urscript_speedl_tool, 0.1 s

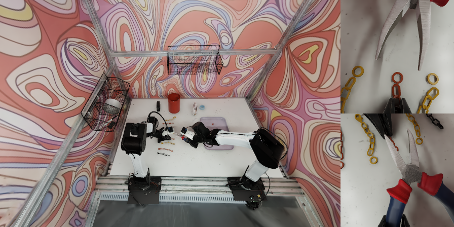R 89 820 413, -55 79 28, 43 -2 90, 16. L -41 866 459, 71 71 5, 8 -1 -100, 8. Camera 880, -3 78 63, 100 4 0

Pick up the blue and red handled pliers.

speedl(in_tool([-0.050, 0.089, -0.061, -0.32, -0.04, 0.43]), a=5) # right
rq_move(253) # right
speedl(in_tool([0.000, 0.000, 0.000, 0.00, 0.00, 0.00]), a=5) # left
rq_move(236) # left
